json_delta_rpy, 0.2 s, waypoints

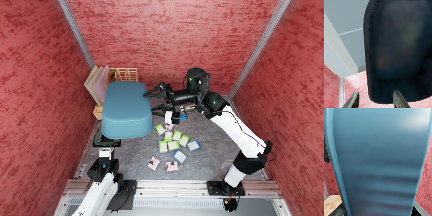R 193 108 521, -22 97 -6, 15 9 98, 71. L 143 259 464, 38 -21 90, 13 -95 -27, 39. Camera -120 59 879, 63 0 -77, 1 -100 0

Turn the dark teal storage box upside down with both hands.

{"right": {"position": {"x": 6.4, "y": 2.1, "z": -5.8}, "rotation": {"roll": -1.5, "pitch": 1.9, "yaw": 0.4}, "grip": 0.66}, "left": {"position": {"x": 0.4, "y": 0.8, "z": -2.0}, "rotation": {"roll": 0.4, "pitch": 0.0, "yaw": 1.4}, "grip": 0.44}}
